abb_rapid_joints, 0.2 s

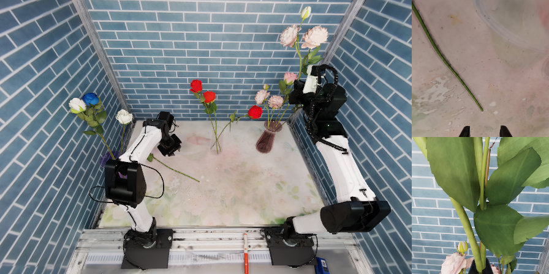R joints 0 81 91 -6 -3 -3, 451 -303 513, 100 4 6, 3 -100 4, 3. L joints -10 99 88 -66 11 -49, 359 210 172, 18 -23 -96, 58 -76 29, 26. Camera -145 73 876, 65 -2 -76, -1 -100 1
T_ROB_R: MoveAbsJ [0.1,80.9,91.2,-6.3,-2.5,-2.6], vmax, fine, tool0;
T_ROB_R: g_MoveTo 3.0;
T_ROB_L: MoveAbsJ [-9.7,99.5,88.1,-65.9,11.3,-48.5], vmax, fine, tool0;
T_ROB_L: g_MoveTo 26.0;

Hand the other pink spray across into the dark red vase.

T_ROB_R: MoveAbsJ [-0.3,86.3,93.8,-1.0,0.0,-4.6], vmax, fine, tool0;
T_ROB_R: g_MoveTo 0.0;
T_ROB_L: MoveAbsJ [-5.9,105.4,93.3,-71.8,5.9,-51.8], vmax, fine, tool0;
T_ROB_L: g_MoveTo 25.6;
